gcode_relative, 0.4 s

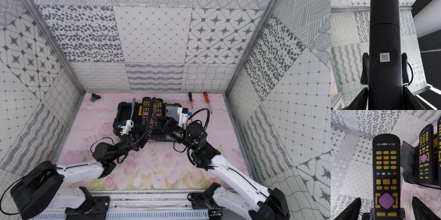R 280 -51 323, 63 77 -6, 20 -25 -95, 73. L 235 5 297, 38 -87 33, -20 27 94, 46. Camera -86 -51 896, 60 -4 -80, -3 -100 2

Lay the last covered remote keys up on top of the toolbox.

T1 G91 G1 X8.0 Y9.3 Z-0.1 A0.0 B0.0 C0.0 S74.3
T2 G91 G1 X0.0 Y-0.2 Z1.4 A-0.4 B-0.2 C-0.1 S29.9
